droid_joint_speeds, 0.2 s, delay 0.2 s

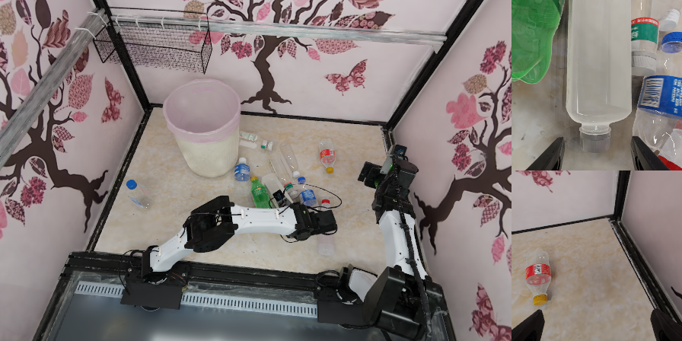R joints -15 64 41 -7 -1 0, 349 -398 208, 84 -22 -49, -25 -97 0, 89. L joints -74 132 105 -53 -33 -109, 223 -129 54, 57 2 -82, 52 -78 34, 56. Camera -156 -14 935, 54 3 -84, 9 -100 2

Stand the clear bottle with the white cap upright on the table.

[0.00, 0.00, 0.00, 0.00, 0.00, 0.00, 0.00, 0.01, 0.07, 0.01, 0.06, 0.00, 0.00, 0.38]
